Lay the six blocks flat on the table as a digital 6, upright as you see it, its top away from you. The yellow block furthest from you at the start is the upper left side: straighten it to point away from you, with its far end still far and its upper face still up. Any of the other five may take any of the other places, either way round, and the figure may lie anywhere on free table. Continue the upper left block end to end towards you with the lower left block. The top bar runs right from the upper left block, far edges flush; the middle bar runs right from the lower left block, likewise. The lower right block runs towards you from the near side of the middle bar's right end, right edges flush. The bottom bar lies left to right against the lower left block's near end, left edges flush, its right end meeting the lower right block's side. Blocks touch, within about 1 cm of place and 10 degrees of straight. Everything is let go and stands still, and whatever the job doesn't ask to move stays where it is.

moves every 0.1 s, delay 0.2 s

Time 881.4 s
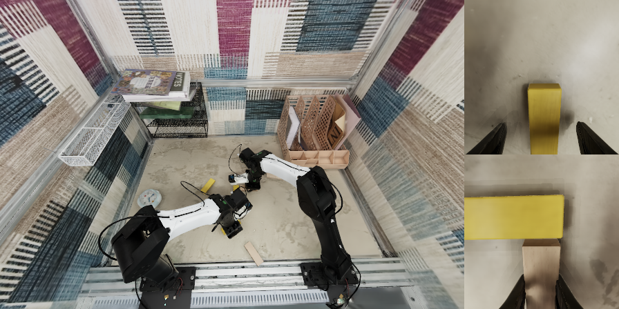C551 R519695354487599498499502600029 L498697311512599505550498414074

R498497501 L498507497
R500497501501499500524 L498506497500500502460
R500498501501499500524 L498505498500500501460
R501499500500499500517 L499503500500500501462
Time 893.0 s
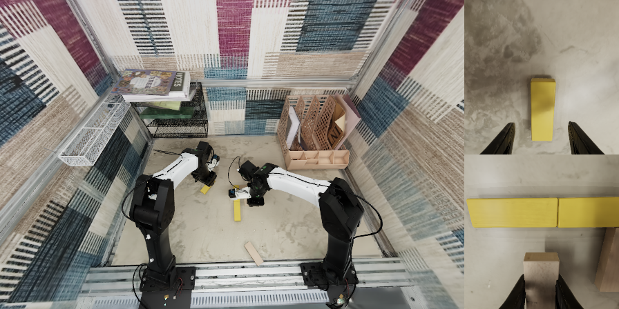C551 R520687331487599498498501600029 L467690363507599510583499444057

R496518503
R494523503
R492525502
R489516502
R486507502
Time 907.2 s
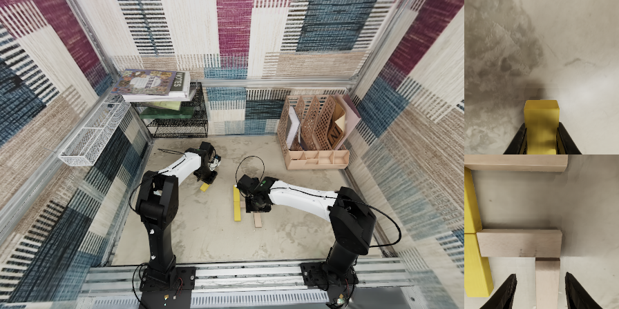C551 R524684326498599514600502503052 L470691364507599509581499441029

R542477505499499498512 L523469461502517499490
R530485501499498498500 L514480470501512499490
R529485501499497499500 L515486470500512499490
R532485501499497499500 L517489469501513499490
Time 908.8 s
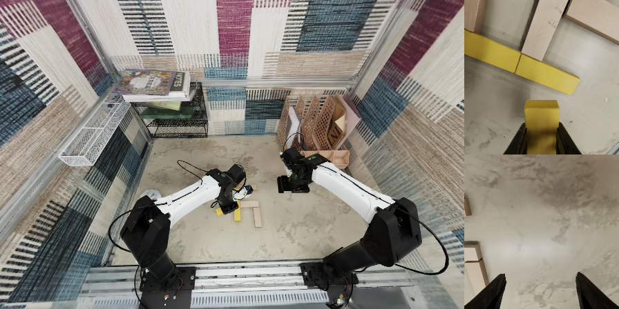C551 R561671339500599513600500501074 L499683323508600502534499406029

R502499493 L523494467502513496490
R501499493 L520493473502511496490
R501498495 L518495478502512496490
R500498498 L515497482502511496490
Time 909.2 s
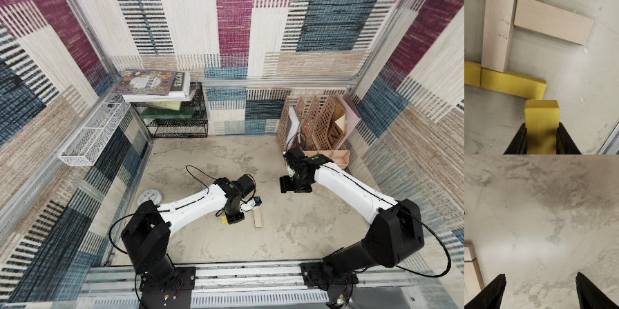C551 R562671338501599513600499503074 L505684313508600500520498402029

L514500481501512496490
L512499484501511496490
L509502494501508496490
L507504501501506496490
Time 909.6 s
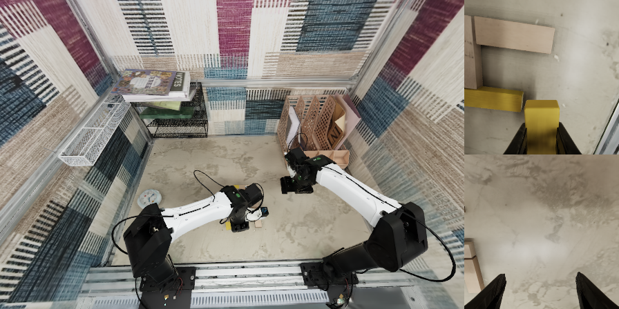C551 R562671338500599514600499503074 L509685307509600500509499400029

L506507503500505497490
L505508502500505497490
L504508502499504498490
L503507502499503497490
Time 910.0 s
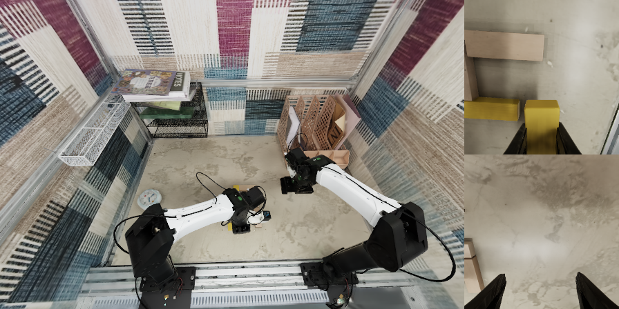C551 R563671338500599514600499503074 L511688307510599500504500400029

L504506503499503497490
L504506503499503497490
L503503502499502498490
L502501501
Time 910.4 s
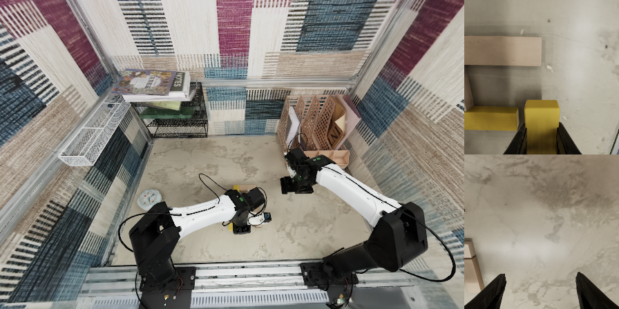C551 R563671338500599514600499503074 L512690307510599500500500400029

hold
L501498501
L501498501
L501498501
L500498501
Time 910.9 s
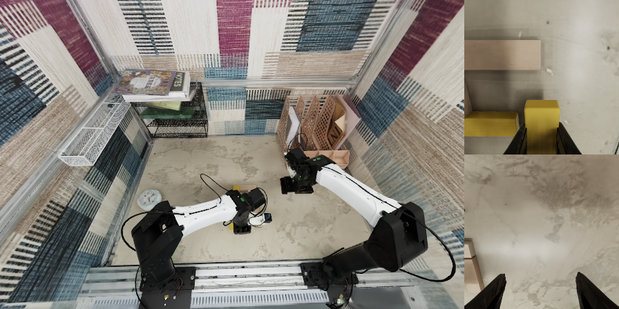C551 R563671338500599514600499503074 L513691307511599499499499400029

hold
hold
hold
hold
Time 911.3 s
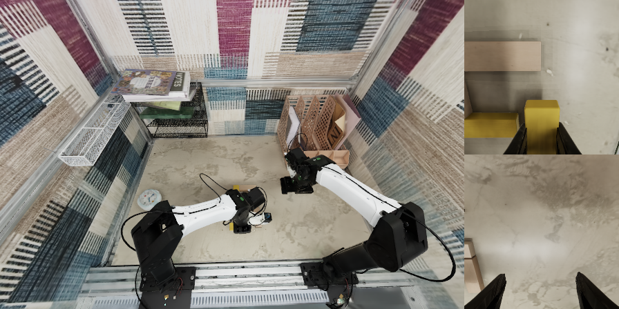C551 R563671338500599514600499503074 L513691307512599498499499400029

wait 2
L503506500
L506513501501500499490
L506518501
L505522501
L504518500
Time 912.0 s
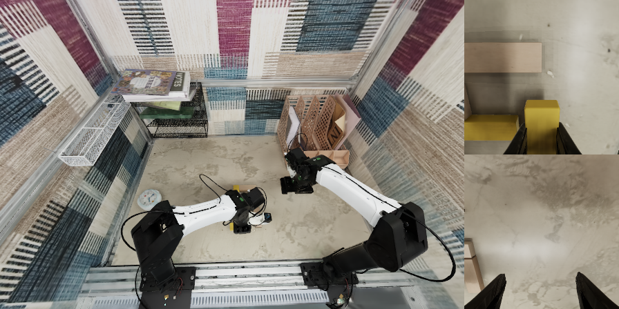C551 R563671338500599514600499503074 L513693308513599499499499400029

L503511500
L503506500
L503505500
L502505499
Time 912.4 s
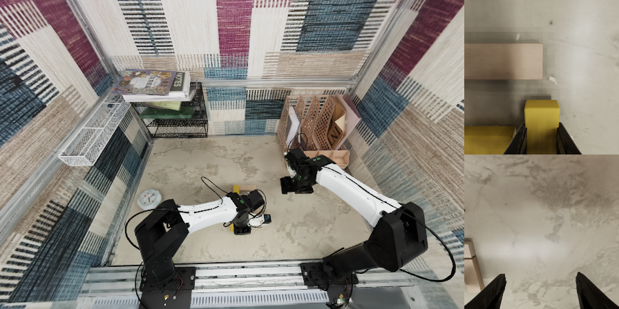C551 R563671338500599514600499503074 L514696308513599499499500400029

L501505498
L500504499
L500503499
L504503505
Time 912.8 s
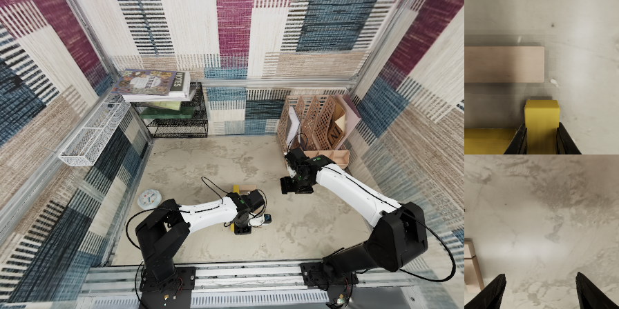C551 R563671338500599514600499503074 L514697308513599499499499400029

L509503509
L513501513
L516498515
L510498511
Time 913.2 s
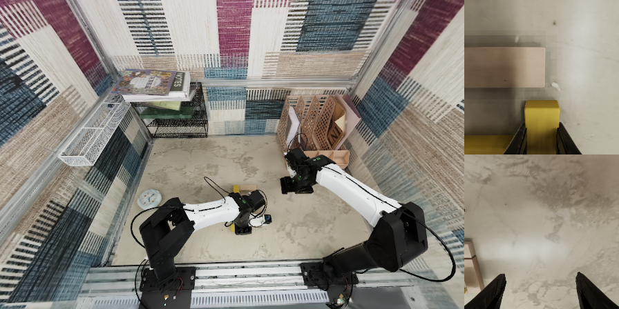C551 R563671338500599514600499503074 L516698309512599499499499400029

L505498507
L501498504
L501498504
L501498504
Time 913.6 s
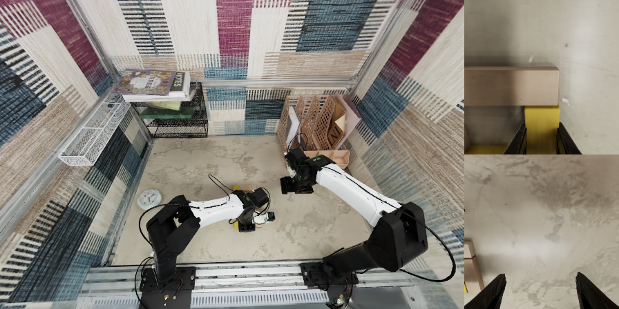C551 R563671338500599514600499503074 L518698311512599499499499400029

L501498504
L501498503
L501498502
L500498500500501500524
L500499500500501500524
L500499500500500500517
